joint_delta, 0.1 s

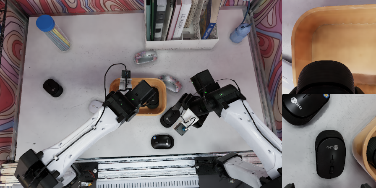R joints 22 85 59 -62 -24 -114, 209 -147 102, -11 40 -91, 71 67 21, 72. L joints -49 100 79 -60 -21 -43, 276 82 117, 35 14 -93, -4 -99 -16, 59. Camera 131 17 834, 22 -1 -97, -4 -100 0

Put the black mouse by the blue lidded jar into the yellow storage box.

R533519445578501538499 L533516429600527534460
